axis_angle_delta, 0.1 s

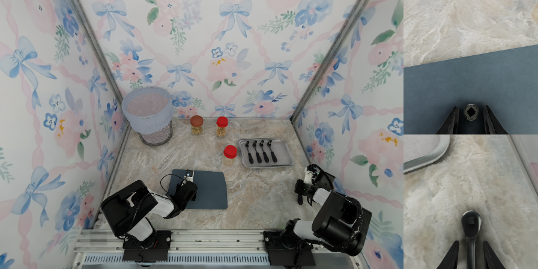R 244 -452 22, 53 -18 -83, -32 -95 0, 30. L 254 130 18, 75 -19 -63, -25 -97 -1, 30. Camera -117 74 901, 63 0 -78, 0 -100 1

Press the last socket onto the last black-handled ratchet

right position: 0.0 0.0 0.0; rotation: 0.42 -0.27 -0.86 0.2; gripper: 3.1
left position: 0.0 0.0 0.0; gripper: 2.9
